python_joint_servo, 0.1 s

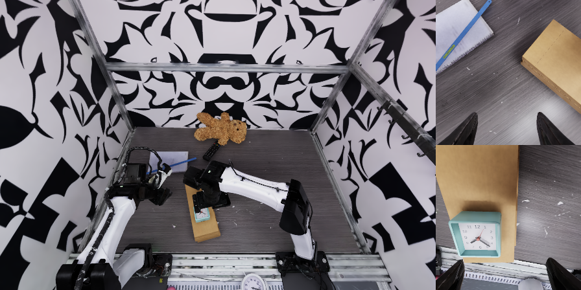R joints 64 117 109 -80 0 51, 178 53 135, 0 2 -100, 22 -97 -2, 88. L joints 0 60 43 -43 19 31, 256 251 130, 46 -32 -83, -58 -82 0, 66. Camera -123 53 885, 64 -4 -77, -2 -100 3
right.servo_j([1.114, 2.038, 1.895, -1.399, 0.000, 0.886])
right.gripper.move(0.088)
left.servo_j([0.000, 1.042, 0.749, -0.743, 0.332, 0.542])
left.gripper.move(0.066)

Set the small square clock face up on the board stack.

right.servo_j([1.061, 1.834, 1.703, -1.264, -0.012, 0.805])
left.gripper.move(0.067)
